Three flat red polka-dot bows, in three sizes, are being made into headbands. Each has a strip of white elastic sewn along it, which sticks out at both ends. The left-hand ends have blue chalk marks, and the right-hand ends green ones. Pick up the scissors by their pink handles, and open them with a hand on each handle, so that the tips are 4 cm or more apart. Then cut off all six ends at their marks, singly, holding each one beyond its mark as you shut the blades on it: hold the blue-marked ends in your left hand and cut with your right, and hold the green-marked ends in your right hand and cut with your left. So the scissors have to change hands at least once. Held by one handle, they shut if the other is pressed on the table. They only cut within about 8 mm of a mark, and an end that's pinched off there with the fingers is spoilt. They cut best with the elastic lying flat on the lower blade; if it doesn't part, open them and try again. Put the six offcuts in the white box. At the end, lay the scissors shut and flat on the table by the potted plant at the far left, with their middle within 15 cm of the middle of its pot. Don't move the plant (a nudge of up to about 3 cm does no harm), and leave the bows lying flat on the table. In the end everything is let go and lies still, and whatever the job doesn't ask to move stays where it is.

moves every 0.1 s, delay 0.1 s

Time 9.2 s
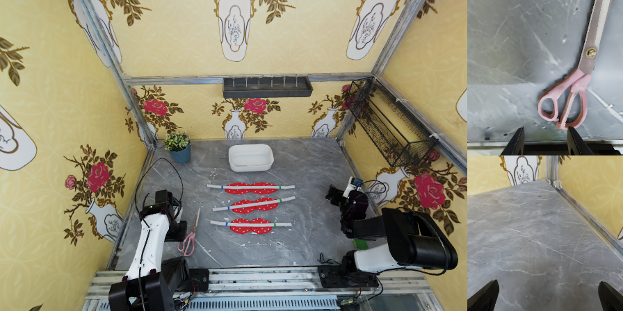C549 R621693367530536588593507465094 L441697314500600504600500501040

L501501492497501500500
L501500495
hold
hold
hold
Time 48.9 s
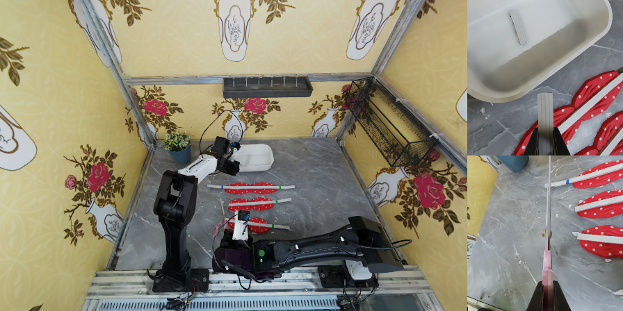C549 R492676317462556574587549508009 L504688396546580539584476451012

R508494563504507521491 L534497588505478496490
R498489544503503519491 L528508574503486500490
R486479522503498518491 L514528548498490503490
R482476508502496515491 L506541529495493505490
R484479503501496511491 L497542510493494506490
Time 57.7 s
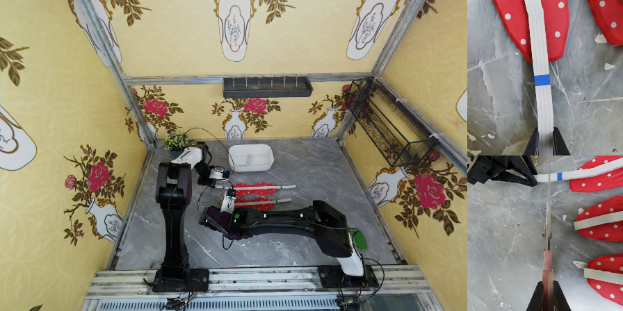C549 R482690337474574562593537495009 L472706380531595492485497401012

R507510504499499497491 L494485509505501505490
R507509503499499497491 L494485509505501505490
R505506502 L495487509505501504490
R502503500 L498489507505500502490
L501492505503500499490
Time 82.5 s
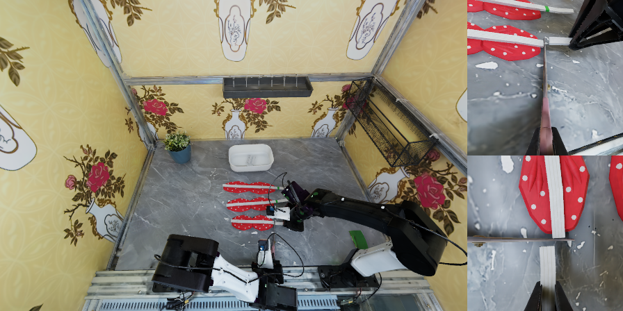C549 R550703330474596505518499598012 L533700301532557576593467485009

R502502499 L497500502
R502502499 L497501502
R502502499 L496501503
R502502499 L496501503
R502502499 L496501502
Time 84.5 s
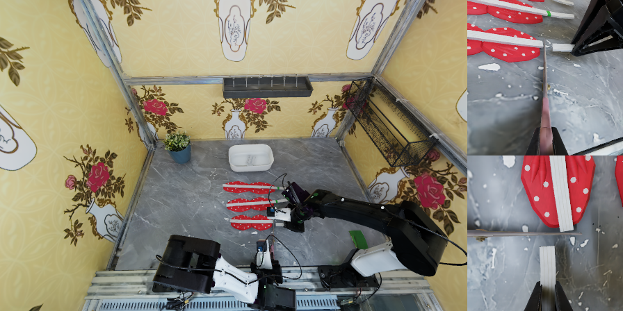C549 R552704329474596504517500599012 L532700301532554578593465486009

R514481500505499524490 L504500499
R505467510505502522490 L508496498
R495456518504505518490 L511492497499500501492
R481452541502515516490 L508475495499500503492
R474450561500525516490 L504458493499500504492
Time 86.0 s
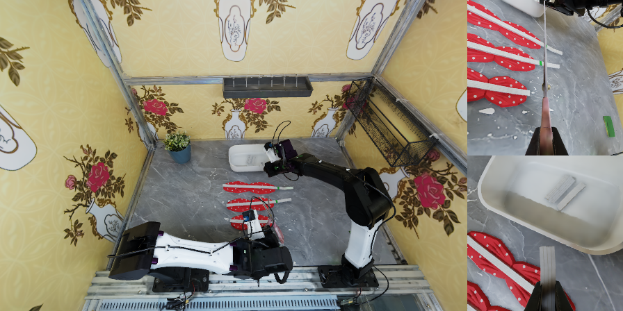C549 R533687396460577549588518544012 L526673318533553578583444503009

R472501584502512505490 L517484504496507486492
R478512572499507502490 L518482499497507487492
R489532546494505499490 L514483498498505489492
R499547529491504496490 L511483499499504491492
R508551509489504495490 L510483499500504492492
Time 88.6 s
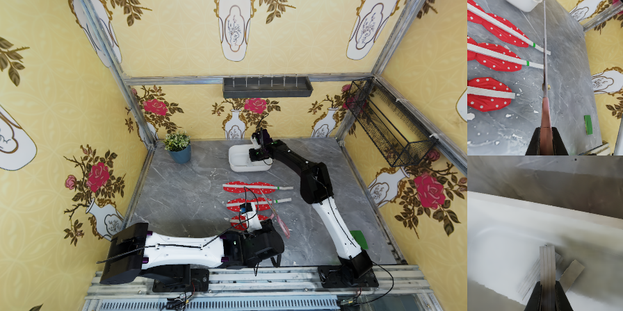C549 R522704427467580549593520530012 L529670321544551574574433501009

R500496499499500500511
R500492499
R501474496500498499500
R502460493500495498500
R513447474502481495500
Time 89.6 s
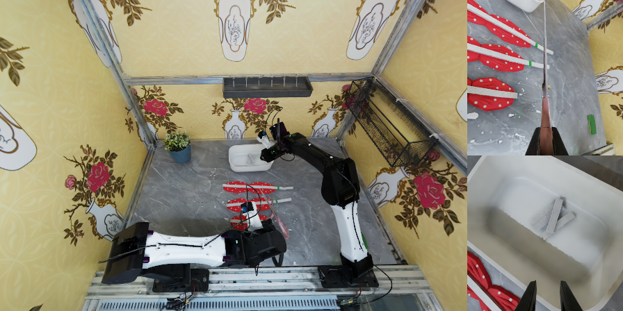C549 R536687408459584535577511563031 L530669321541554573578437503009

R532505419510441496519 L527514473485506527492
R532513417509441496500 L513531477484506527492
R532518418508443497500 L491538486487503524492
R532521418506446498500 L483532492491501519492
R525525431503456500500 L485517496494500511492
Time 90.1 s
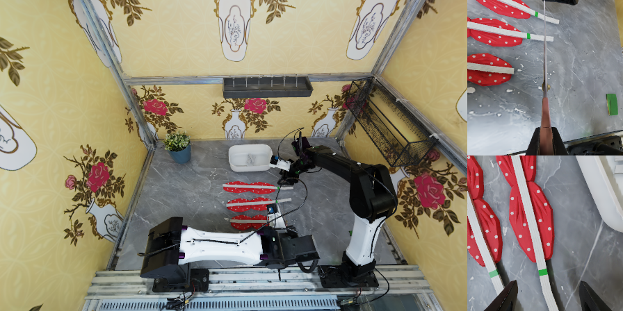C549 R553694378452587511525502597058 L542673313530572562591459503009

R519528444501465501500 L489508498497499505492
R508525463501477502500 L493505500498499503492
R501521477501485503500 L493505500498499503492
R497518488501491504500 L493505500498499503492
R496518491500494504500 L493505500498499503492
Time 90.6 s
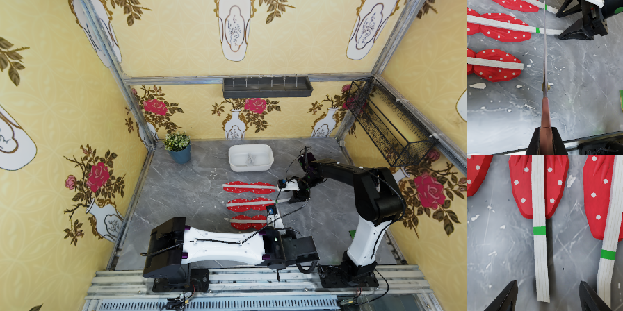C549 R560705364454589497493499600058 L540675312527575560593464504009

R496518489497496504483 L494504501
R497515488496497504483 L496503501
R496508488496498504491 L497502500
R497503488496498504500
R497502487495498503500
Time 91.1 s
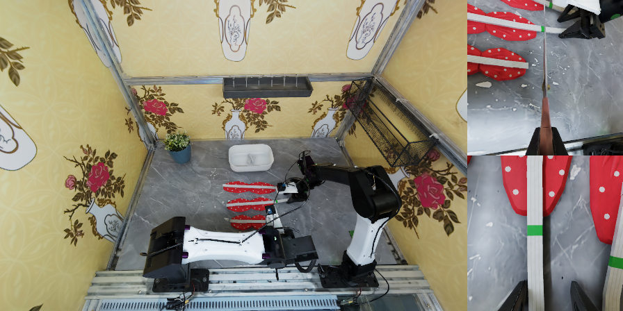C549 R560711365453588499490496599042 L539675312525577559594466505009

R498502486495498503500
R498502485494498503500
R498502485494498503500
R499502486495499502500
R500502488495499501500
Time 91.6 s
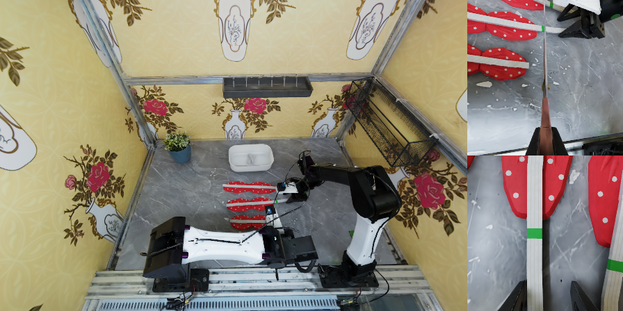C549 R559710364451587498489496599042 L539675312525577559594466505009

R500502490496499500500
R501502492497499499500
R501501496
R501501498
hold
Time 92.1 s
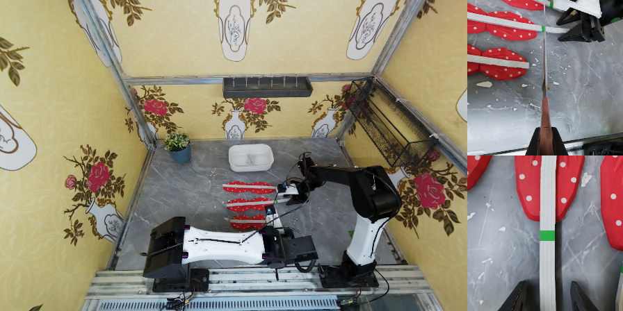C549 R559711362450586495488500599042 L539675312525577559594466505009

hold
R501501502
R501501502
R501500502
R501501502
R501501502
R501501502
R501501502
R501500502501500499460 L501502501
R500499503501499499460 L501504502
R500499503501499500479 L503509504
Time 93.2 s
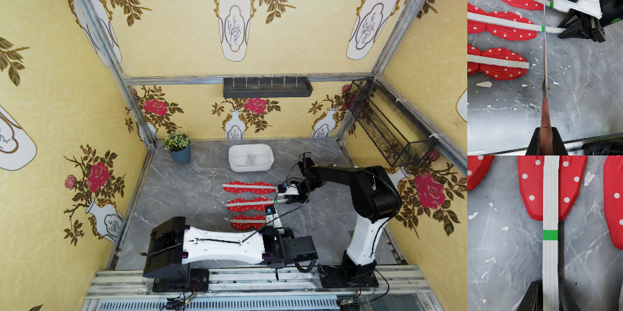C549 R559711361450587494489500599016 L539675312525577559594466505009

R500499503501499500489 L505513507
R500499503501499500489 L507518510
R499499503501499500489 L509521512
R499498503501499499490 L510523512
R499497503501499497490 L511522512
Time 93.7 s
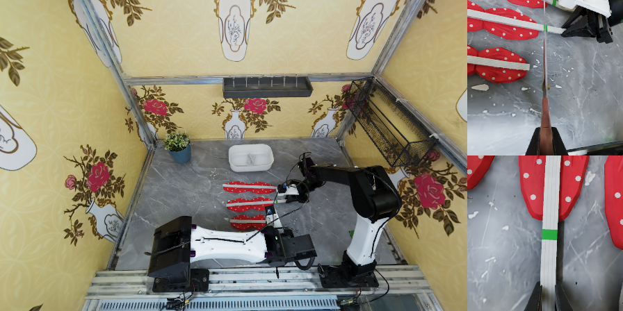C549 R559711361451587494488500599012 L540681315524577559594466507009

R500491503502499492490 L511521512
R499486503503500486490 L511520511
R499481502503501482490 L509517508
R499477500503502480490 L508514506
R500480499503503483490 L505509504
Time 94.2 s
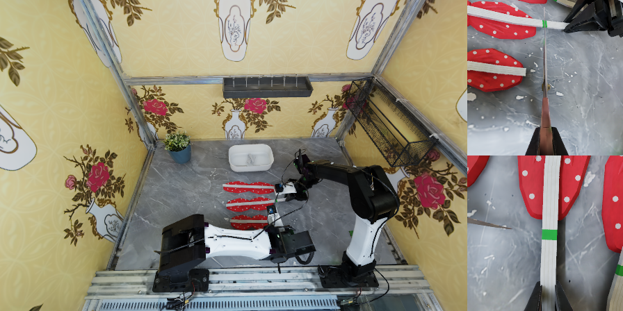C549 R559708362461592494485500599012 L542688318524577560594465507009

R502483498502503487490 L503507503
R503488497501504492490 L502505502
R503490497501504495490 L501505502
R503491498501503497490 L501505502
R502492498501503497490 L501505502
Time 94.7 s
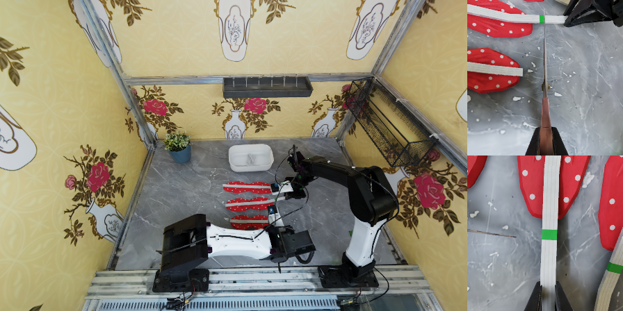C549 R558705362472596495485500599012 L543688319525576560593465506009

R502492498501502498490 L500505502
R502492498501502498490 L500503501
R502493499 L499502500
R501494499
R499496500
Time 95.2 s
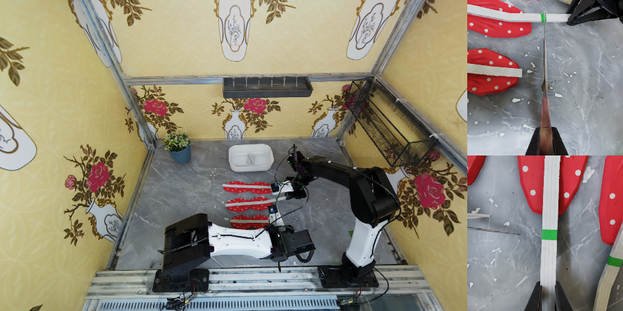C549 R559704362475597496487500599012 L544689319525577559594465505009

R498497500
R497497501
R497498501
R497498501
R497498501
R497498501
R497498501
R497498501
R497498501
R497499501
R497499501
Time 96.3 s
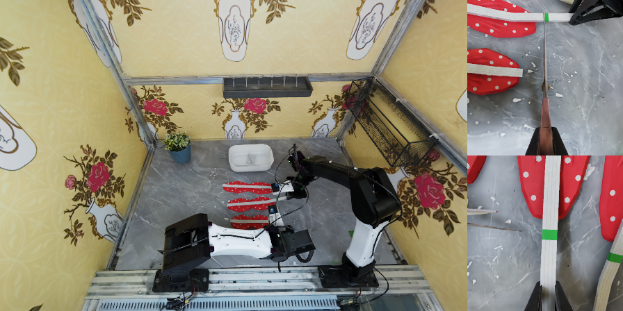C549 R559704362476597497487500599012 L544690319525577559594466505009

R498499501
hold
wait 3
L500501502
L500502505501499500492
L501504513503499500492
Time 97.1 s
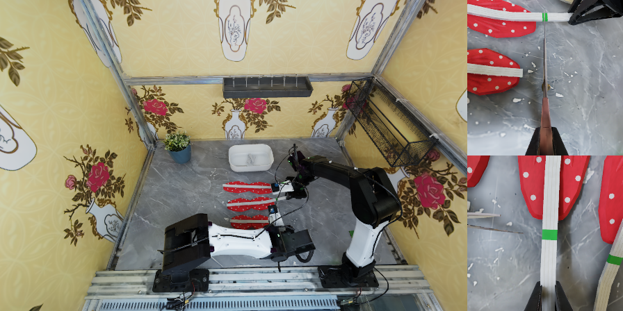C549 R559703362474597496487500599012 L543690320525577559594466505009

L503505519504499500492
L505505526506499499492
L505505529506499500492
L505505524506500500492
L504504519505500500492
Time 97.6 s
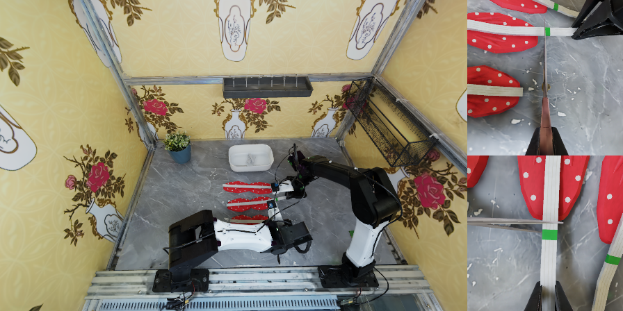C549 R559703362474597497487500599012 L544692328523574563594466507009

L504504510505500500492
L504504504505500500492
L504507500508498501492
L505509497511497501492
L505511495513496501492
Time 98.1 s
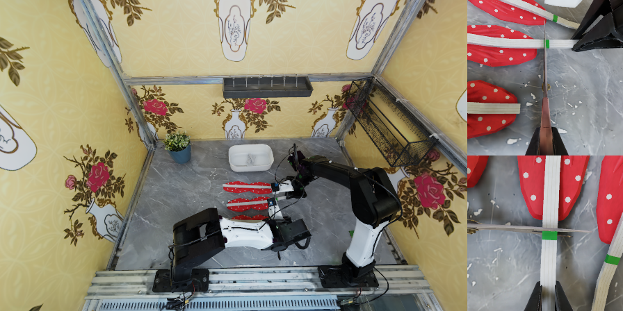C549 R559703362474597497487500599012 L544694332521570568594466506009

L505513493514495500492
L505514494513495500492
L505515495511495500492
R499500498 L504513496507497499492
R499501498 L504513496505498500492
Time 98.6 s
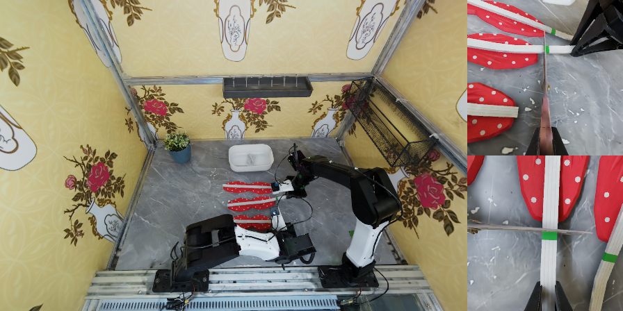C549 R559703363474597498487499599012 L546697331516557580594466505009

R501502498 L500509497503499501492
R502502498 L502499498503499498492
R502502498 L501499498
R502502498 L501499498
R502502499 L501499498
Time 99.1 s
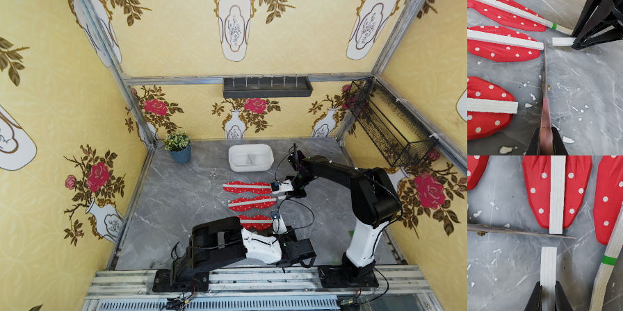C549 R558703362473596497487499599012 L546700330515556581594467505009

R502502499 L501499498
R502502499
R502502500
R502502500
R502502500
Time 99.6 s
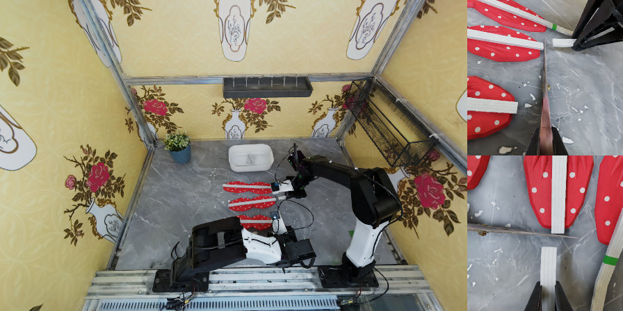C549 R558703362474596497487500599012 L546700330516556582594466505009

R502502500
R501502500
hold
hold
R503499499499500506490
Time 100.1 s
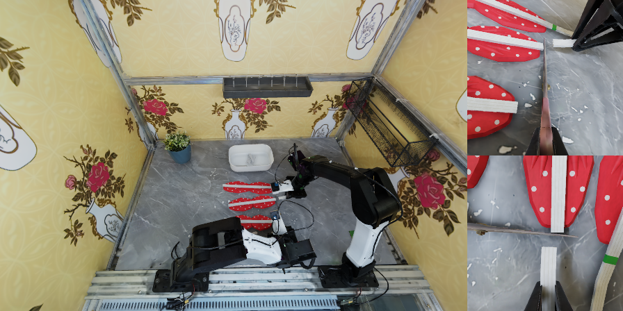C549 R559703362474597497487499599012 L546700330515555582594466505009

R505497499498499512490
R512492500497499519490
R518486503498500523490
R509469509497512521490 L502499501
R497455513496524518490 L504499501
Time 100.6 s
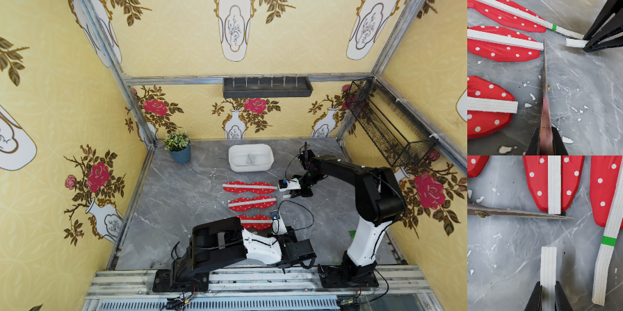C549 R565702364462592495491501600011 L546700330515555582594466505009

R474443539499540521490 L508495501
R457435567502555524490 L513491501
R448449580501565524490 L510474498499500502492
R443462582498570524490 L504457495499500504492
R444478582495573523490 L504434492499500501492
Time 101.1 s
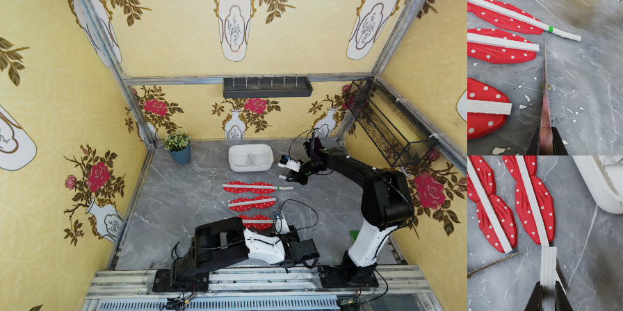C549 R556687379448583520542504591011 L549698330514555582595468506009

R448488588494577522490 L505413491500500497492
R445495593497569519490 L509407497500501484492
R443496592500558516490 L510411503500502474492
R449500587503540512490 L483443514497505471492
R458506579503526508490 L462470523493510470492
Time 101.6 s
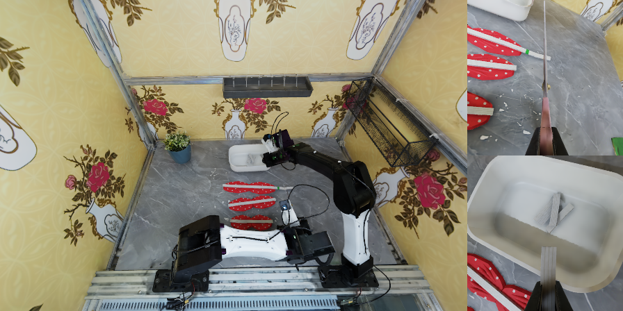C549 R532686408460578549589520541012 L552672328522552582589455504009

R475525557498516503490 L450493527491510476492
R485542538494510499490 L461495524492511478492
R496550514491507497490 L493485511495512480492
R500549503491505496490 L510481502498512484492
R502533499494503497490 L520478498500510487492
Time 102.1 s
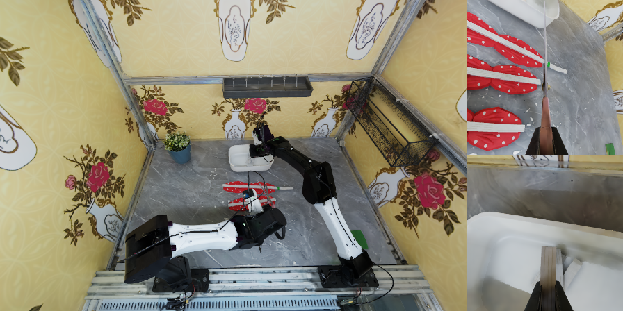C549 R522698426467579552594522525012 L530675337533556576580441508009

R499515503 L517479498501508489492
R497502506502502501490 L512481498501506491492
R496498508504502502490 L510482499501505492492
R496498508504502502490 L509482499501504493492
R496498508504502502490 L508483500501504493492
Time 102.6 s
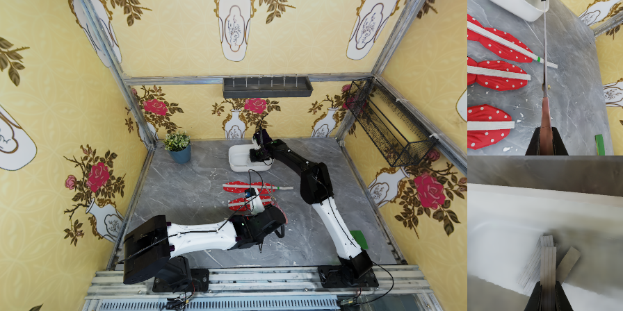C549 R523705425470583547595521523012 L533674337540554574578437504009

R496498508504502502490 L505487501501502495492
R496498508504502502490 L504492501500501497492
R496498507503502502490 L502496500
R496500505 L501498500
R497501503 L501498501
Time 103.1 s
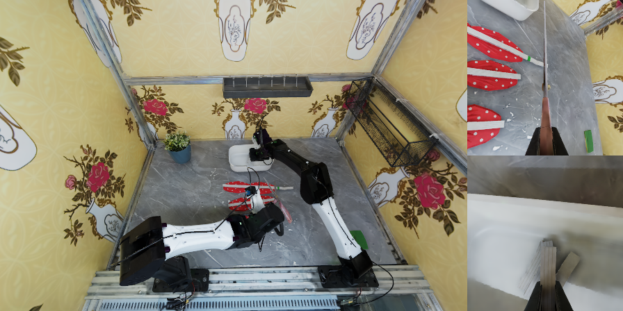C549 R523704426470582549595522522012 L534670336544552573574433502009

R498502502 L501498501
R498502501 L501498501
hold
R499498501
R499497500
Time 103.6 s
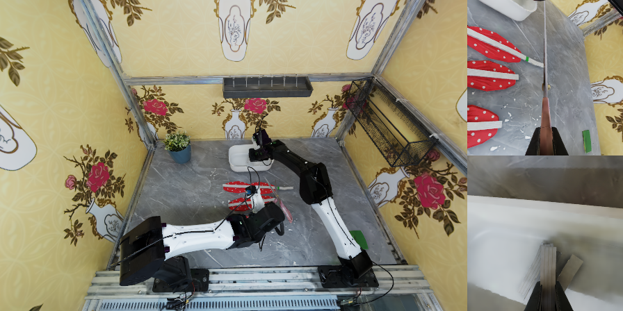C549 R522705427470581550595522522012 L535669337545551573574433502009

R500498500 L499502500
hold
hold
hold
hold
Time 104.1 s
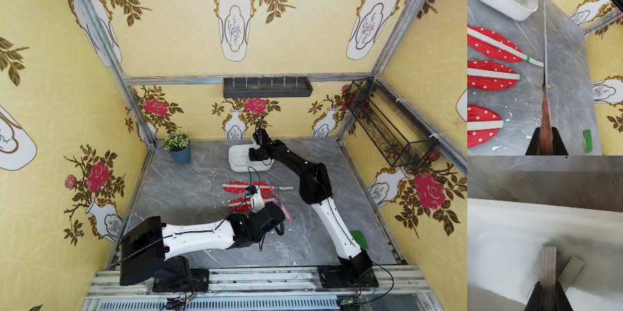C549 R522704427470581550595522522012 L535670336544552573574433502009

R501500499500500500514
R500500499500500500513
R501496499500500499511
R501492499
R501473497501495498500
R501455494502491497500
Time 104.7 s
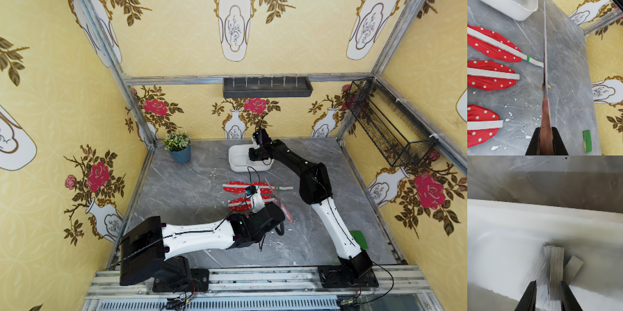C549 R522703427470581550595522522023 L535670336544552573574433502009

R514443478504474494500
R528438462505459492500
R547452441505448489500 L498504497498501505492
R560457438510443491500 L496507494496502511492
R564480433511440492536 L506506487492506519492
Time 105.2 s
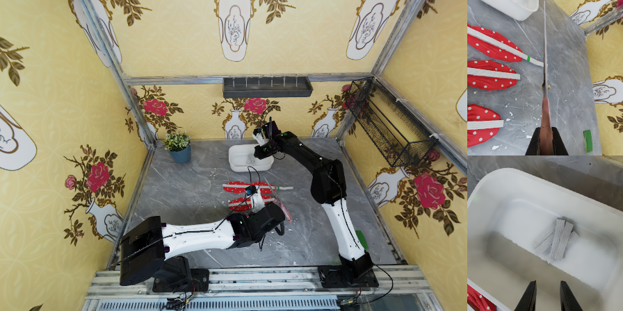C549 R530688415461584539583513555023 L534670336544553573575434503009

R558499433512437494536 L516505480489511525492
R551517431510435495519 L516516481487513528492
R550526428508435495500 L508530481486515530492
R543530433505444497500 L494536484488512526492
R537530439502452499500 L489532486491509520492
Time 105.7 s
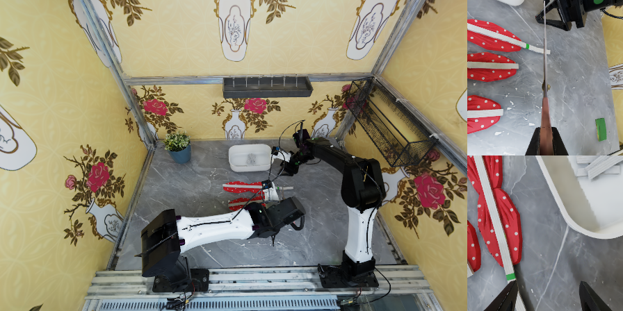C549 R556694391453587513530502595058 L543669334536569563588453501009

R522527455502466501500 L489519489494506513492
R511524469501477503500 L493509493496505507492
R503522480501486504500 L496506495497504505492
R500521488500492504500 L497506495498503504492
R500520490498496504500 L497506496498503504492
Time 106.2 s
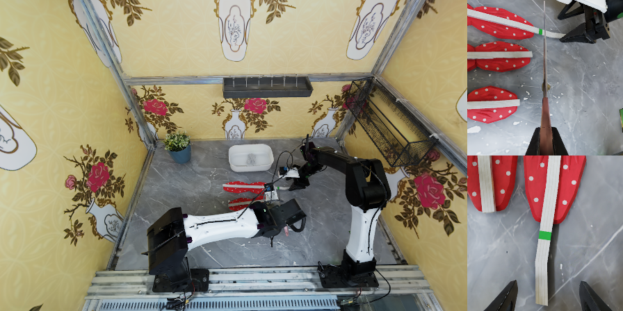C549 R564705380454589500496498600058 L540674332531576558593463499009

R500520490497497504500 L498505497499502503492
R500515488496498504483 L498504498
R500510488496499504483 L499503499
R500506488495499504490 L499502499
R500505487495499504500
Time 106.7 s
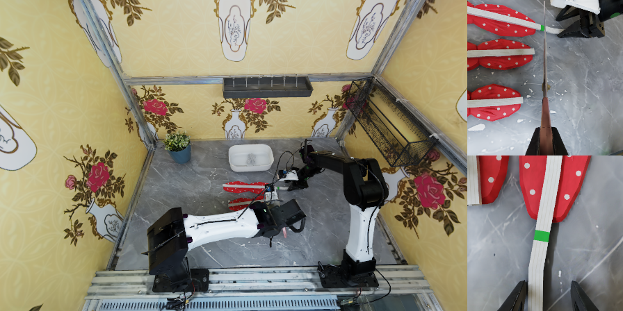C549 R564710381454589501493495600043 L540675331530577556594465498009

R501504486494499504500
R501504486494499504500
R501504488494500503500
R501503489495500502500
R500502492496500501500
